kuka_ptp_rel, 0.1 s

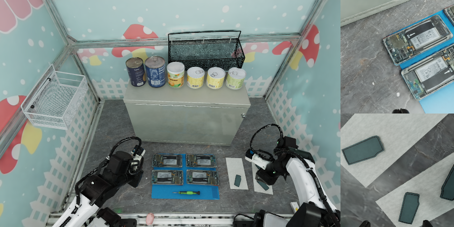R joints -19 71 49 -64 -11 -65, 202 -343 99, 12 14 -98, 72 -70 -1, 45. L joints -31 42 40 -47 -1 1, 203 192 165, 57 -31 -76, -49 -87 0, 0. Camera -91 35 908, 62 3 -78, 2 -100 -3

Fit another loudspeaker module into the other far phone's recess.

R: PTP_REL {A1 -0.61, A2 0.73, A3 0.28, A4 0.33, A5 0.82, A6 0.28}
R: GRIP(46.4)
